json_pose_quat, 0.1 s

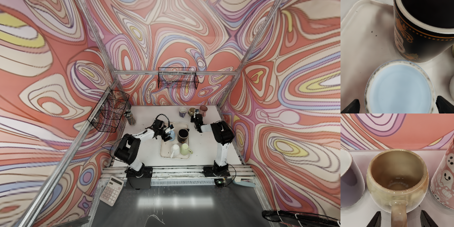R 524 -202 78, 92 0 -40, 0 -100 -1, 46. L 301 70 84, 22 -65 -73, -94 -34 1, 92. Camera -121 71 903, 63 -1 -77, -1 -100 1
{"right": {"position": [0.524, -0.202, 0.078], "rotation": [0.004, -0.838, 0.004, -0.546], "gripper": 0.046}, "left": {"position": [0.301, 0.070, 0.084], "rotation": [0.214, 0.761, -0.535, 0.298], "gripper": 0.092}}

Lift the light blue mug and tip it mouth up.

{"right": {"position": [0.496, -0.203, 0.091], "rotation": [0.000, -0.847, 0.002, -0.531]}, "left": {"position": [0.308, 0.056, 0.067], "rotation": [0.209, 0.758, -0.533, 0.313]}}
